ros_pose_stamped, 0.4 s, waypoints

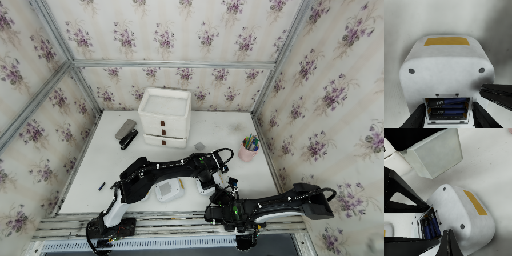R 149 -190 63, 88 9 -48, -14 -90 -42, 0. L 182 -151 53, 7 -30 -95, -97 -23 0, 51. Camera -145 -16 882, 64 -7 -77, -6 -100 3
right_pose: {position: {x: 0.1488, y: -0.1897, z: 0.0628}, orientation: {x: -0.842, y: 0.170, z: -0.489, w: 0.151}}
right_gripper: {position: 0.0000}
left_pose: {position: {x: 0.1816, y: -0.1510, z: 0.0531}, orientation: {x: 0.773, y: -0.614, z: 0.123, w: 0.098}}
left_gripper: {position: 0.0511}

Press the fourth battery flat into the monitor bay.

right_pose: {position: {x: 0.1489, y: -0.1888, z: 0.0628}, orientation: {x: -0.845, y: 0.171, z: -0.483, w: 0.150}}
left_pose: {position: {x: 0.1806, y: -0.1459, z: 0.0749}, orientation: {x: 0.773, y: -0.611, z: 0.131, w: 0.104}}
left_gripper: {position: 0.0198}
